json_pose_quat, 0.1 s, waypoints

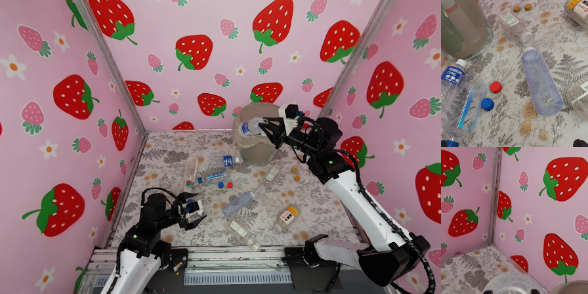R 337 -93 459, 64 77 2, 76 -64 11, 27. L 154 149 192, 48 -78 -40, -87 -35 -35, 86. Camera -118 62 883, 64 0 -77, -1 -100 -1
{"right": {"position": [0.337, -0.093, 0.459], "rotation": [0.266, -0.614, -0.332, -0.665], "gripper": 0.027}, "left": {"position": [0.154, 0.149, 0.192], "rotation": [0.168, 0.638, -0.543, 0.520], "gripper": 0.086}}

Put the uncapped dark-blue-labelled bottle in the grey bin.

{"right": {"position": [0.400, -0.126, 0.459], "rotation": [0.201, -0.637, -0.309, -0.677], "gripper": 0.000}, "left": {"position": [0.176, 0.156, 0.199], "rotation": [0.155, 0.649, -0.525, 0.527], "gripper": 0.087}}
